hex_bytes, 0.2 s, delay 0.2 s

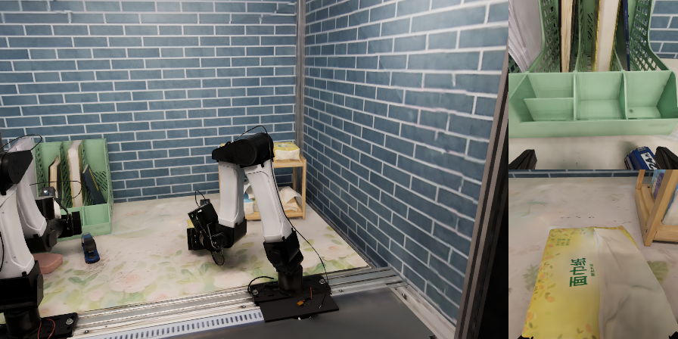R -165 552 1070, -24 37 90, 97 0 26, 77. L -604 475 1021, -29 22 93, 95 -1 30, 93. Camera 581, 0 30 96, 100 1 0

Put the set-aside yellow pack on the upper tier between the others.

83B8187C07F181D7FE6B9800800800800800800000
